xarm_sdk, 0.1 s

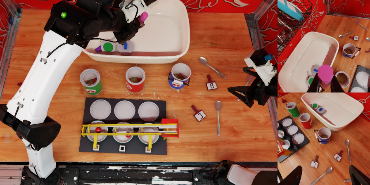R 278 -302 262, 49 59 -64, 76 -64 -2, 81. L 412 6 349, 50 -59 -64, -85 -46 -24, 16. Camera -12 18 860, 38 -3 -93, 1 -100 3
right.set_servo_cartesian([278.4, -302.4, 262.3, -178.5, -50.1, 48.8])
right.set_gripper_position(786)
left.set_servo_cartesian([412.1, 5.9, 348.9, -159.1, -47.2, -77.1])
left.set_gripper_position(156)

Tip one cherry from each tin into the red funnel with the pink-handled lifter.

right.set_servo_cartesian([278.5, -302.4, 262.4, -178.6, -50.2, 48.8])
right.set_gripper_position(797)
left.set_servo_cartesian([429.9, 17.6, 318.7, -154.6, -40.5, -81.7])
left.set_gripper_position(0)
